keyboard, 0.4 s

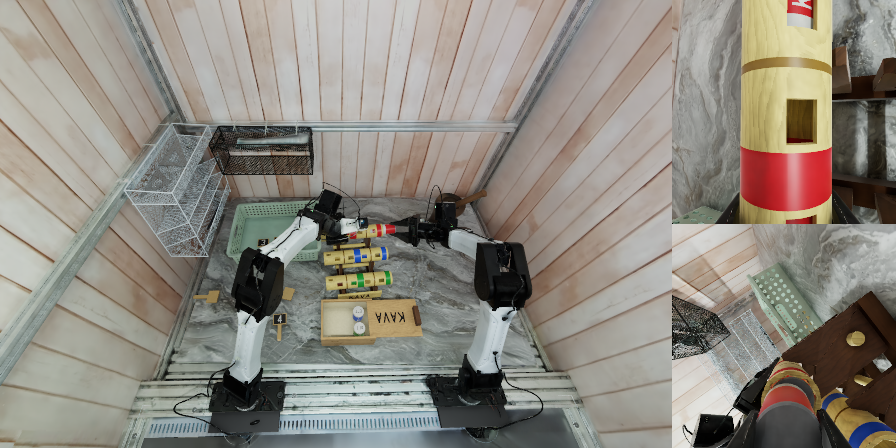R 203 767 607, -90 30 32, 7 81 -58, 34. L 30 775 594, 44 81 40, 11 40 -91, 46. Camera 904, 0 77 63, 100 0 0

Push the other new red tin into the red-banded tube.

R> d9 w2 e1 x11 L> z16
